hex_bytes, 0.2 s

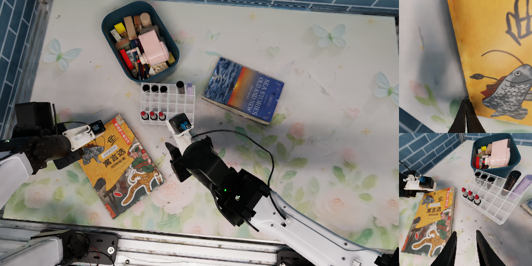R -59 632 125, -59 59 55, 78 21 59, 27. L -345 736 142, -4 97 26, 46 24 -86, 0. Camera 750, 0 97 23, 100 0 0

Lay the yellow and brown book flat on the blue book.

7417267DA7757898C7B1C7B793E7D07B27E4833FFF
